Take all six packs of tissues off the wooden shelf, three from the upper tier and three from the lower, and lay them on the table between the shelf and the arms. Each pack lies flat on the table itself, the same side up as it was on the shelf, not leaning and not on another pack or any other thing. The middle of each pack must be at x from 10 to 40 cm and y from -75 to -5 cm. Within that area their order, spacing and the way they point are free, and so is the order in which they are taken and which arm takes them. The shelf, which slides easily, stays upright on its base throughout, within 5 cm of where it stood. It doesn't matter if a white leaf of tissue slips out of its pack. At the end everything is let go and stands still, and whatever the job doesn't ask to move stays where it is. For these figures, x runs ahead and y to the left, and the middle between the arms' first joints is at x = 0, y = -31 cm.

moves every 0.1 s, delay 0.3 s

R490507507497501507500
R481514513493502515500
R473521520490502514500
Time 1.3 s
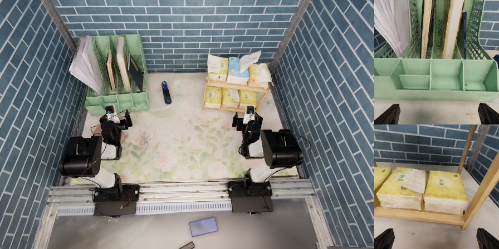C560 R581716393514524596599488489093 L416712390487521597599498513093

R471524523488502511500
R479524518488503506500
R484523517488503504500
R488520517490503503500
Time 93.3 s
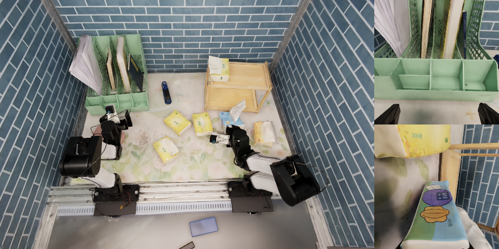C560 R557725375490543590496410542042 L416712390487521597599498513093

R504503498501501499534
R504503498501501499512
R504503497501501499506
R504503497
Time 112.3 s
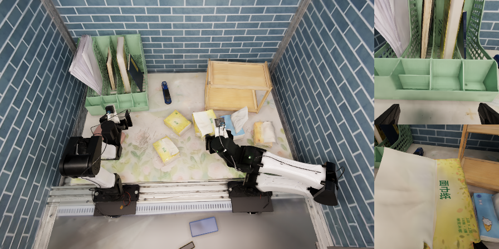C560 R530696350472548583595502531063 L417712390487521597599498513093

R503548483501502494500
R505540488501503494500
R506537493502504496500
R504538494502505498500
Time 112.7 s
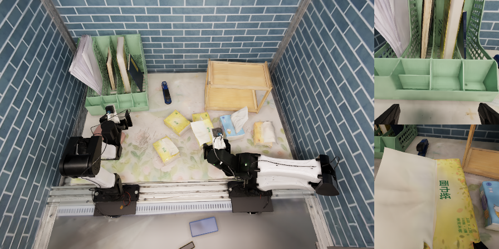C560 R528705343470549581594503533063 L417712390487521597599498513093

R503544492502503497500
R505535495503503497500
R505531500503504497500
R505526503503504499500
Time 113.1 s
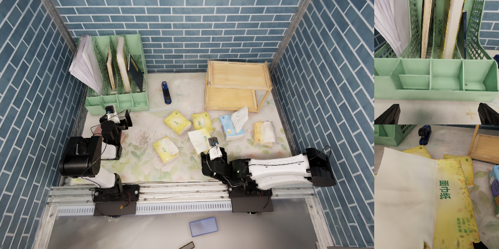C560 R526717339470551580594502534063 L417712390487521597599498513093

R505526503504503498500
R507526502503502496500
R507522502503502496500
R507518503503502496500
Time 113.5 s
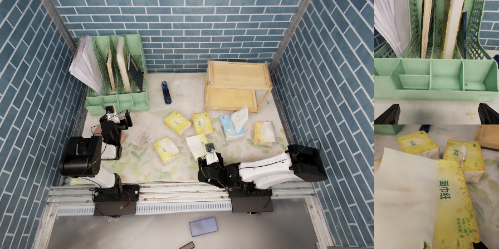C560 R524725338471552580594502533063 L417712390487521597599498513093

R510517502503502495500
R512517502503502495500
R513516502503502494500
R515517502503502493500
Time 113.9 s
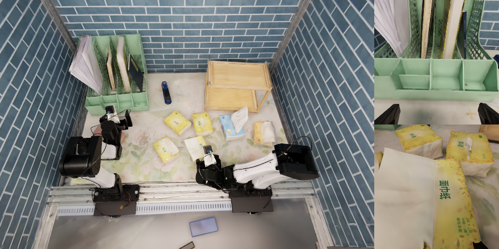C560 R522729338470552580594504533063 L417712390487521597599498513093

R516517502503502493500
R517515502504502493500
R517513502504502492519
R517510502504502492519
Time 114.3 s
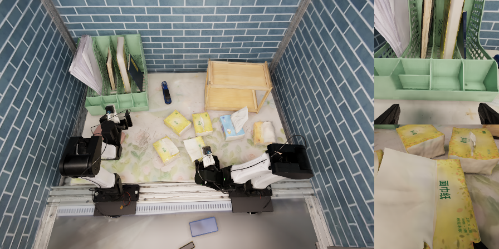C560 R521732338470552580594505532063 L417712390487521597599498513093

R518509503503502492513
R518510503503502492500
R518510502503501491500
R517510502502501492500
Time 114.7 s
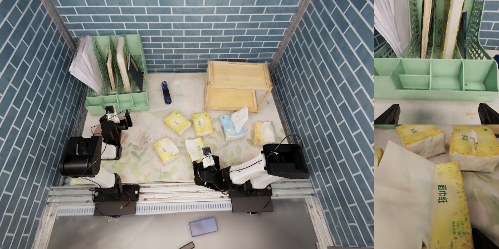C560 R521732338469551580594506532081 L417712390487521597599498513093

R513508501502501493500
R508505501501500495500
R505503500500500496500
R503501500
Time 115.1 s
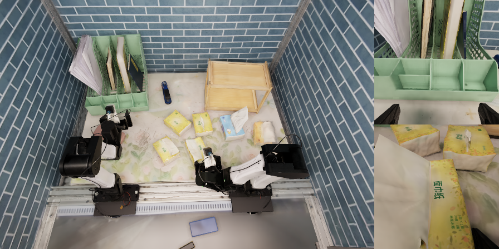C560 R524734339472550582595502531081 L417712390487521597599498513093

hold
hold
hold
hold
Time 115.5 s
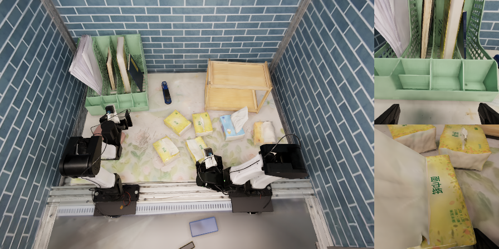C560 R525735339475551582595498531081 L417712390487521597599498513093

R498499500
R498499500
R498500499
R498500499
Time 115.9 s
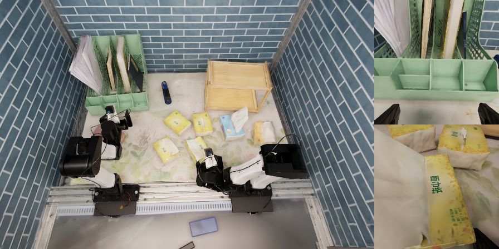C560 R526735339475551582595498531081 L417712390487521597599498513093

R498500499
hold
R502497487500500501511
R507495474500500501511
R508472473500500501506
R511450483501504501500
R515439496502506500500
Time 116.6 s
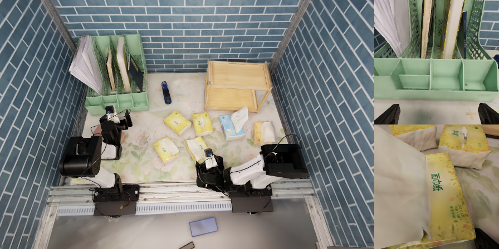C560 R525735335472552581594497534091 L417712390487521597599498513093

R518442502504506496500
R521468504504504491500
R519487505504503490500
R515498504504502492500
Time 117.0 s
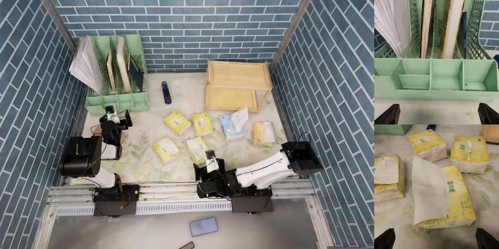C560 R523717329468551579594508533091 L417712390487521597599498513093

R509498503503501495500
R505497502503501498500
R503496502
R501496501
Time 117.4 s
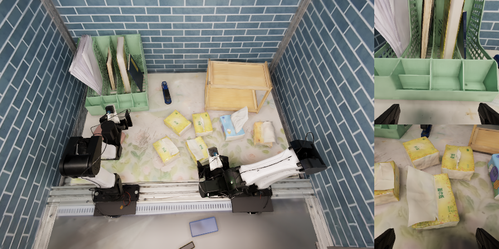C560 R527715330473552581595500532091 L417712390487521597599498513093

R500497501
R499498500
R498498500
R498499499
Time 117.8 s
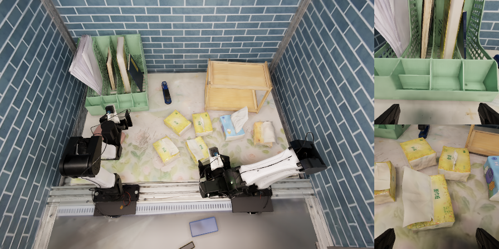C560 R528714330474551582595498531091 L417712390487521597599498513093

hold
hold
hold
hold
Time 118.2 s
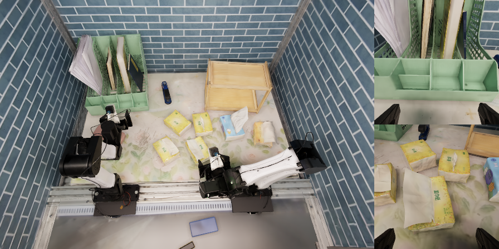C560 R528713330474550582595499531091 L417712390487521597599498513093

hold
hold
hold
hold
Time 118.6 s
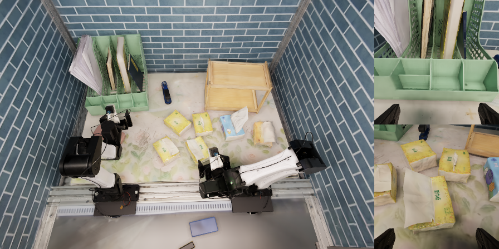C560 R528714330474550582595499531091 L417712390487521597599498513093

hold
hold
hold
hold
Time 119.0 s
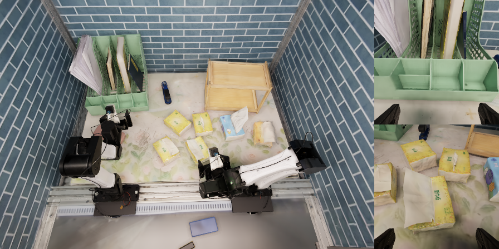C560 R528714330474550582595499531092 L417712390487521597599498513093

hold
hold
hold
hold
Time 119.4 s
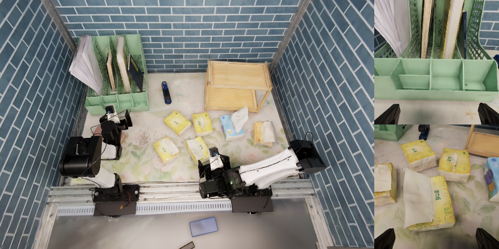C560 R528714330474550582595499531092 L417712390487521597599498513093

done
